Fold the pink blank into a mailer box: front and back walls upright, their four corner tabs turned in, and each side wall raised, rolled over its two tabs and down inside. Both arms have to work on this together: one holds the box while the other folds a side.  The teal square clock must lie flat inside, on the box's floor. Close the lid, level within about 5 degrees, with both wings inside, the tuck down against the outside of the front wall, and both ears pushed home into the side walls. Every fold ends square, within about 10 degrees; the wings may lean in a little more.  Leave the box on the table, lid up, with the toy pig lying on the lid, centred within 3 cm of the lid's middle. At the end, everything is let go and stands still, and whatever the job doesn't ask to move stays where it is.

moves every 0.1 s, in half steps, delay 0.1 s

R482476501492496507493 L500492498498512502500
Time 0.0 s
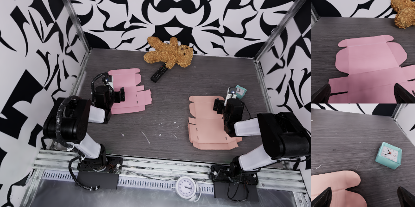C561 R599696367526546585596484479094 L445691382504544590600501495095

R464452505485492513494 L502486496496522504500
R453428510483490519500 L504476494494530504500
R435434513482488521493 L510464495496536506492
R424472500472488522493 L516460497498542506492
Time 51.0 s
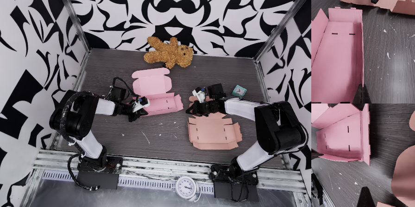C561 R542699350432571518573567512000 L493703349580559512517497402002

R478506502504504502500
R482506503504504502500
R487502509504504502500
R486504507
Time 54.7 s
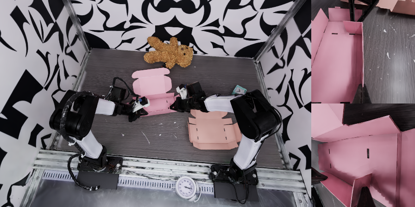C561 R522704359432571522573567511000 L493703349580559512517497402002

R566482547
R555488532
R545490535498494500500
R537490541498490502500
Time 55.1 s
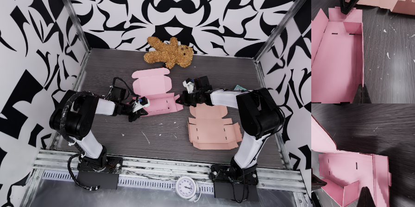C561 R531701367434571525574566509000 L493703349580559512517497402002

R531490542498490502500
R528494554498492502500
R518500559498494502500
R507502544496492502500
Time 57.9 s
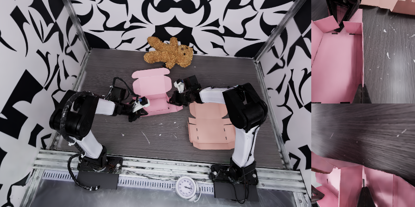C561 R520707369433572520574566509000 L493703349580559512517497402002

R498470504506500504500
R498468506506500504500
R498472504506500502500
R498480502
R500494500
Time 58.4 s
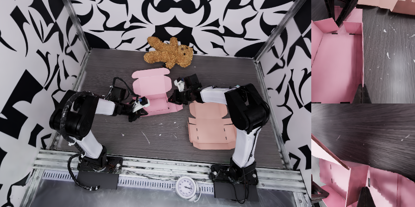C561 R520704370432570522573567511000 L493703349580559512517497402002

R502504498
R502506498
R502506496
R502506498
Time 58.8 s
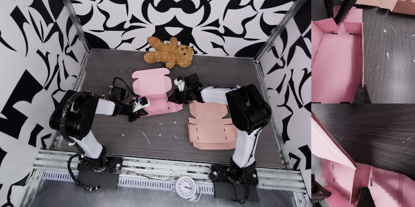C561 R520703370432570522573567512000 L493703349580559512517497402002

R500506498
R500504498
R500504498
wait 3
R532480494492492495500
R563458487483484489500
R583446486484482495500
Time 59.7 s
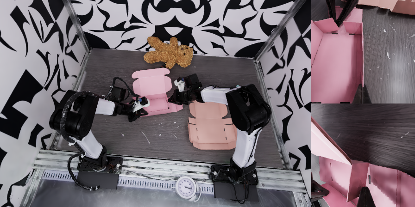C561 R521704368434573519575565511000 L493703349580559512517497402002

R596438493488486503500
R581452482491486509500
R571480483491486509500
R566496491495488508500
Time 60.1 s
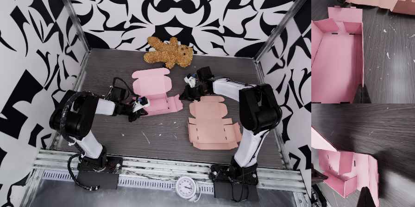C561 R536698369435575512576564509000 L493703349580559512517497402002

R546514499499490508500
R526530502501492508500
R498542496498492506500
R485554491496494506500
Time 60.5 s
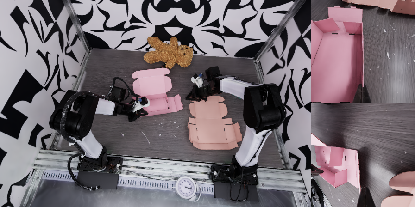C561 R544699370434575511575565512000 L493703349580559512517497402002

R471550488494496506500
R459542487496498506500
R447528488501502508500
R443520488505510508500
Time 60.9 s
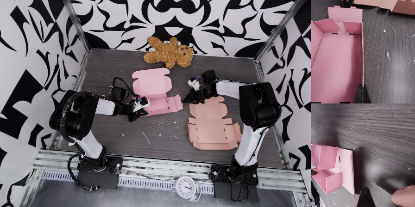C561 R540704368433574510575565513000 L493703349580559512517497402002

R449514494509514507500
R454502503515518507500
R459486515521520506500
R463482513520520504500
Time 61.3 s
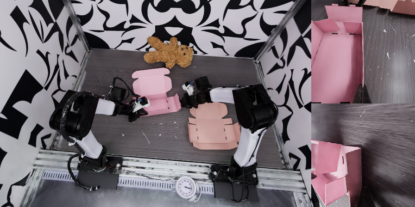C561 R533708364433572514574566512000 L493703349580559512517497402002

R467474511522520498500
R473464510523518492500
R479458514521514482500
R484452521520512474500
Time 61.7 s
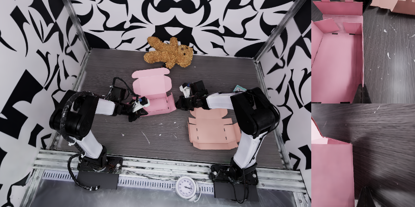C561 R527707363437573524577562513000 L493703349580559512517497402002

R484458521516510467500
R481462517513508463500
R483472513511506461500
R488482507511506459500
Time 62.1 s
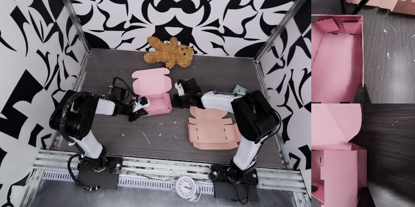C561 R523702364447579530585551516000 L493703349580559512517497402002

R497490508509506461500
R501498508507506463500
R503484508506504473500
R507472508502504480500
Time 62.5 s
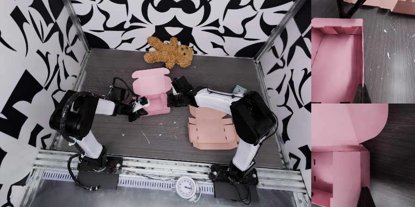C561 R521699364465587536594531517000 L493703349580559512517497402002

R501458508503502484514
R496448506503502486506
R492454505503502486515
R492466501503502484510
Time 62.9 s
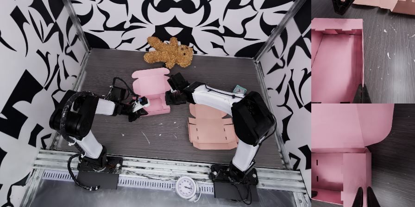C561 R519694364471588537595524518009 L493703349580559512517497402002

R498490500503502486528
R502510504501504490521
R508532505500504494517
R507546508500506494506
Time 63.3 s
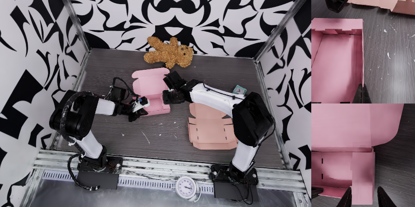C561 R517690363474589538596520519039 L493703349580559512517497402002

R504560506499504492500
R503566508501504488500
R501552508501504490500
R501542510503504490500
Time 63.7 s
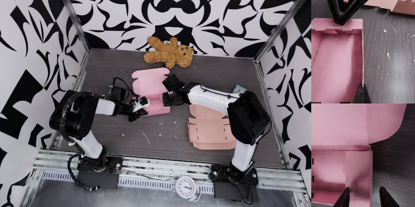C561 R518696363477590537597517519044 L493703349580559512517497402002

R503538510505504490500
R505538510503504490500
R507540508503504488488
R511540507503504488488
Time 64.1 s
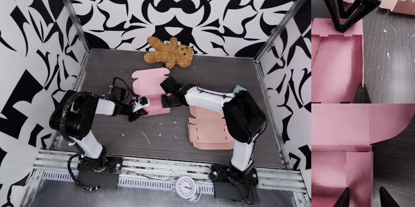C561 R517699363480590538597513519041 L493703349580559512517497402002

R513536507503504488494
R519538507503504484489
R519538507503504482489
R517534507503504482484
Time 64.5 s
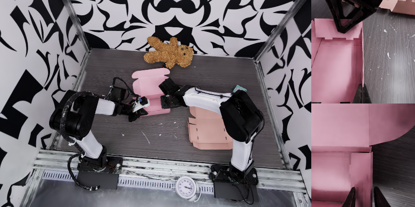C561 R518702363483590540598510519024 L493703349580559512517497402002

R515530507502504480489
R513522507501504484483
R508516505501502488489
R500514504
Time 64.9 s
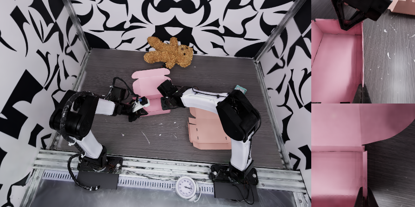C561 R519704364490591541598503518005 L493703349580559512517497402002

R500514504
R500514504
R500514504
R502514504
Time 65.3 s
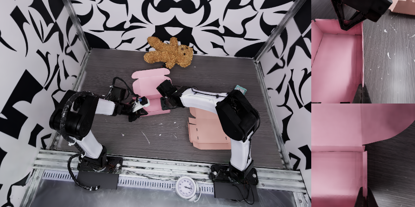C561 R519704364491591541598501518004 L492703349580559512518497402002

R502514502
R504512502
R504512502
R504512500
R504512500
R504512500
R504512500
R504512500
R504512500
R504512500
R504512500
R502508500 L502500498500500498514
R500502500500500500496 L502500498500500498514
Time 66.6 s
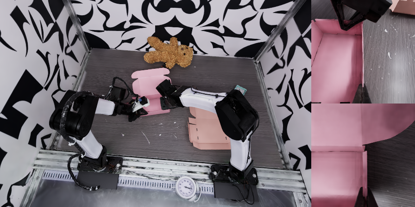C561 R519704364492591541598501518004 L492703349580559513518497402003

L494490498497500514514
L484482499494500533500
L468460498493500547500
L450450498492496557500
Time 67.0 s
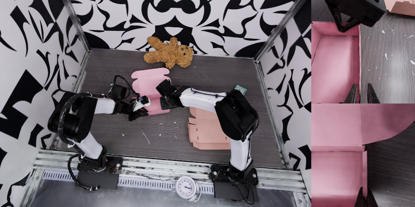C561 R519704364492591541598501518004 L493699349577563511516497401018

L429466489478482548500
L414488480463470537500
L413522491454460526500
L414540508453454520500
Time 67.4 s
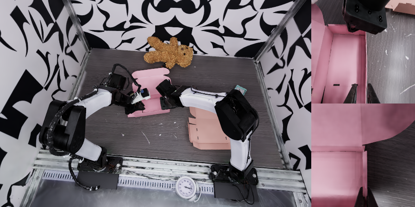C561 R519704364492591541598501518004 L487690351566574511521496402018

L437558519455452515493
L453574518457450513493
L467574511457450511485
L473566512461448511489
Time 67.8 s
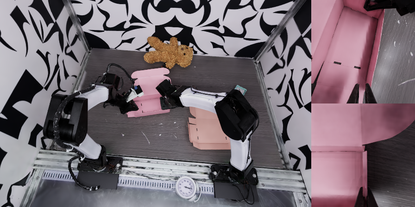C561 R519704364492591541598501518004 L479697353561579508541477411006

L477558508461446511500
L478554502461446511500
L478546500467454511500
L480540498473464510500
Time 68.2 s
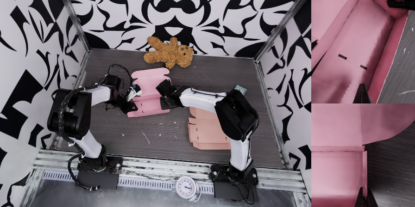C561 R519704364492591542598501518004 L478702354559580507558464427000

L482534497481474509500
L482530495487482511500
L481528493491488511500
L481526493491490511500
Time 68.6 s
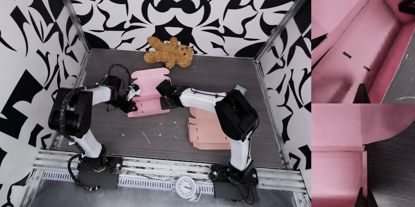C561 R519704364492591542598501518004 L477704355559581508565459436000

L473510488488476505500
R502504498 L469492484486464497500
L458472475487454491500
L452450478491448487500
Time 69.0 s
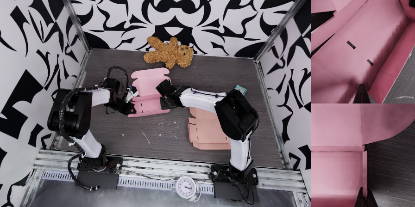C561 R519704364492591542598501518004 L474706351557582508572456446000

R502504498 L459456463493448483500
R502502498 L472472446489450481500
L488490451489466483500
R502504498 L505496462491468483500
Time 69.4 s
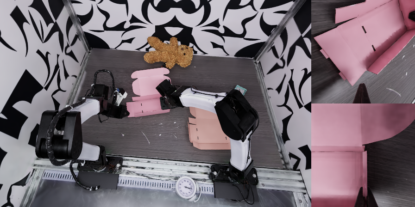C561 R519704364492590542598501518004 L467701345557579521581450468000

R502502498 L514496475493468483500
R502502498 L518498473495468482500
R502504498 L517492489499476486500
R502502498 L518492501499476488500
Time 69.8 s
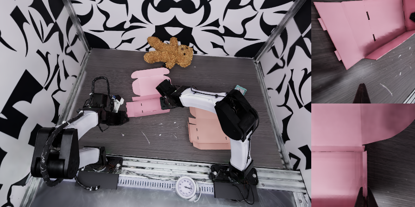C561 R519704365492590542598501518004 L468702338558577526581444483000

R502502498 L521494508499474490500
R502502498 L521496506499474490500
R502502498 L515498511499472492500
R502502498 L507494517502476494500
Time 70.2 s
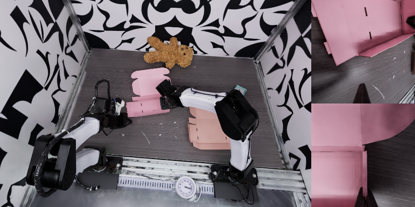C561 R519704365492590542598501518004 L472702335560575529579439493000

R502502498 L508494521502470494500
R502504496 L510494523501464490500
R502502496 L508494521501464490500
R502502498 L502492524504472494500
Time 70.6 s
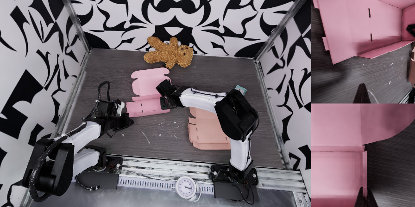C561 R519704365492590542598501518004 L474703335559574534577436505000

R502504498 L498486526506480498500
R502502496 L498486522508488499500
R502502498 L497488518508492499500
R502502496 L497488516508496499500
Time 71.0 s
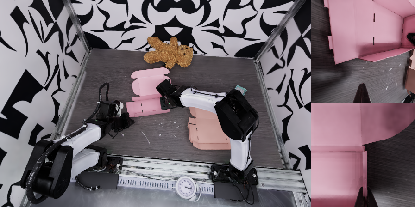C561 R519704365492590542598501518004 L474704336557573538575435513000

R502502496 L497490514508496501500
R502502496 L499492512508498501500
R502502496 L499492510506498500500
R502502496 L500496504
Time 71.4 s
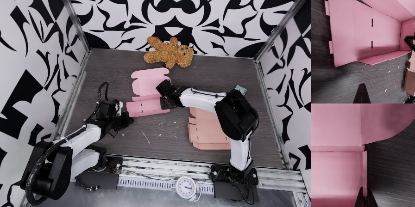C561 R519704365492590542598501518004 L474702338556572541575435512000

R502502496
R502502496
R502502496
R502502496
R502502496 L509506507498498500500
R502504496 L517508517498496498500
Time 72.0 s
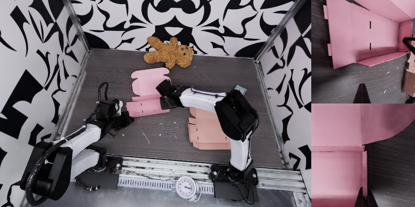C561 R519704365492590542598501518004 L474702338556571542575435512000

R502502496 L518510527
R502504496 L513504535
R502502496 L511492539506496500500
R502502496 L511482537508498499500
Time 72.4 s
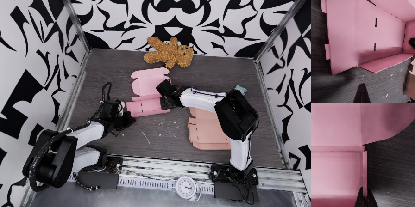C561 R519704365492590542598501518004 L475706339555574539575435515000

R502502496 L511480537508498497500
R502502496 L507484534506500498500
R502502496 L506490532
R502502496 L507488534
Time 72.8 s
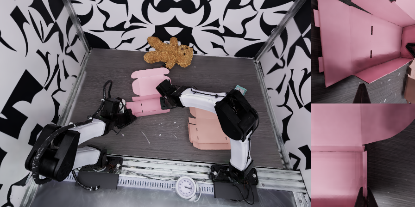C561 R519704365492590542598501518004 L476705343555573541575435515000

R502502496 L506486532
R502502496 L506486526
R502502496 L503486520
R502502496 L503488516
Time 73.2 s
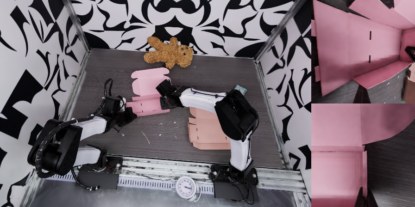C561 R519704365492590542598501518004 L477705345555573541575435515000

R502502496 L503488514
R502502496 L505488514
R502504496 L505490512
R502504496 L504496506
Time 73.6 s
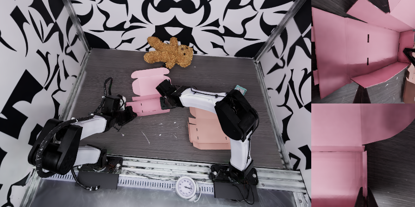C561 R519704365492590542598501518004 L477704346555572542574435514000

R502502496 L502500500
R502502496
R502502496
R502502496
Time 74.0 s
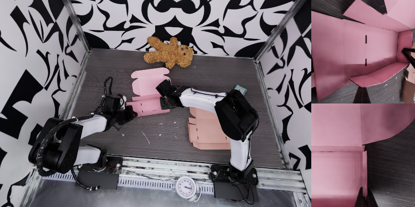C561 R519704365492590542598501518004 L477704347556572542574434513000

R502502496
R502502496
R502502496 L503500510
R502502496 L506502522
R502502496 L512502531
R502502496 L517500537
R502502496 L520496531
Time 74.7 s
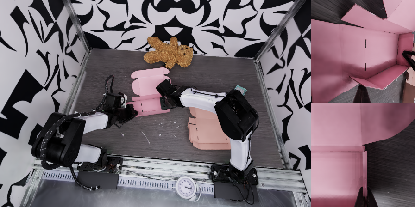C561 R519704365492590542598501518004 L478704349556572541574434513000

R502502496 L522494524
R502502496 L521496516
R502502496 L519500513
R502502496 L511502509498494502500
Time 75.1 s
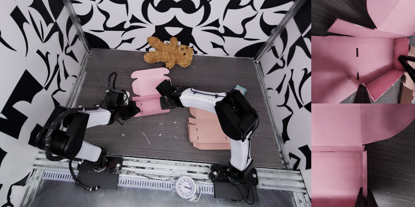C561 R519704365492590542598501518004 L481703353557571541574434511000

R502502496 L504504506498494502500
R502502496 L500502506498494502500
R502502496 L498502504
R502502496 L483500507
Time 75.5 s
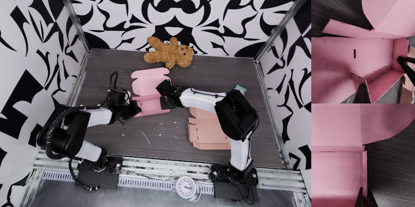C561 R519704365492590542598501518004 L482703354557571541574433512000

R502502496 L467498513
R502502496 L443494514
R502502496 L425490514
R502502496 L448494500498506502500
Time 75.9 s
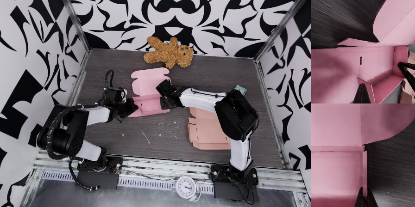C561 R519704365492590542598501518004 L476702358555571544573434515000

R502502496 L454492505498510500500
R502502496 L455492513498512500500
R502502496 L459490517496510498500
R502502496 L464504531494508500500
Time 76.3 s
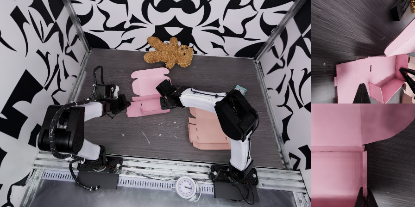C561 R519704365492590542598501518004 L466700363554570546574434515000

R502502496 L477514536492510499500
R502502496 L486518525492510497500
R502502496 L495518535494506496500
R502502496 L509518539494508496500
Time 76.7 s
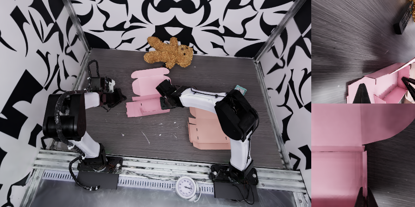C561 R519704365492590542598501518004 L461701371554571545574435514000

R502502496 L529518538494506496500
R502502496 L544514529496504498500
R502502496 L556510498
R502502496 L555508484
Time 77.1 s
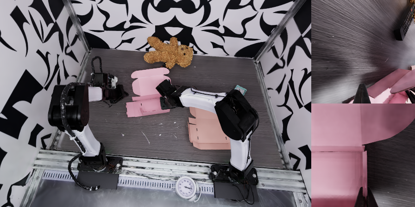C561 R519704365492590542598501518004 L464703378556571543574434512000

R502502496 L540508471
R502502496 L531512456494494500500
R502502496 L524506448496494500500
R502502496 L524496452
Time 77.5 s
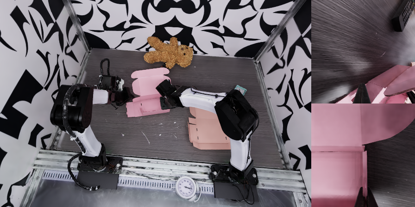C561 R519704365492590542598501518004 L472705373557572541574434512000

R502502496 L516494469
R502502496 L516496475
R502502496 L514498479
R502502496 L518498475
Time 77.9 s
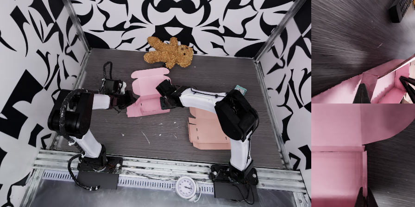C561 R519704365492590542598501518004 L475704369557571541574434512000

R502502496 L514498477
R502502496 L511498483
R502502496 L511500483
R502502496 L511502483
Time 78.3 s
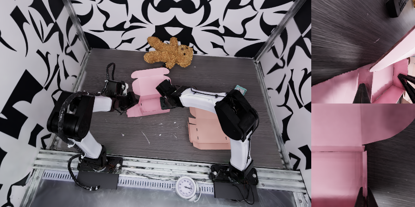C561 R519704365492590542598501518004 L478704367557571542574434512000

R502502496 L511502483
R502502496 L509500487
R502502496 L505500490
R502502496 L501500490
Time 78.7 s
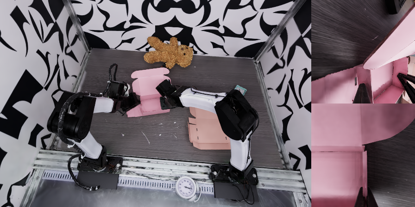C561 R519704365492590542598501518004 L481704366557571541574434513000

R502502496 L497500490
R502502496 L497500490
R502502496 L497500490
R502502496 L497500490
